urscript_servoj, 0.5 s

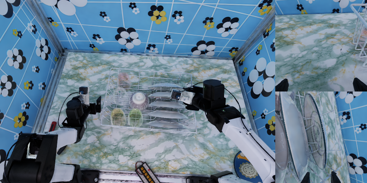R joints 17 78 54 -16 -9 -66, 375 -166 192, 68 36 -64, 73 -20 66, 28. L joints 0 88 20 43 3 1, 376 291 86, 90 -7 -44, -7 -100 1, 92. Camera 10 39 865, 47 1 -88, 5 -100 1
servoj([0.2985, 1.3594, 0.9469, -0.2863, -0.1544, -1.1581]) # right
rq_move(178) # right
servoj([-0.0035, 1.5427, 0.3512, 0.7463, 0.0562, 0.0253]) # left
rq_move(0) # left

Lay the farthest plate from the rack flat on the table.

servoj([0.3059, 1.3652, 0.9750, -0.2972, -0.1433, -1.1622]) # right
rq_move(177) # right
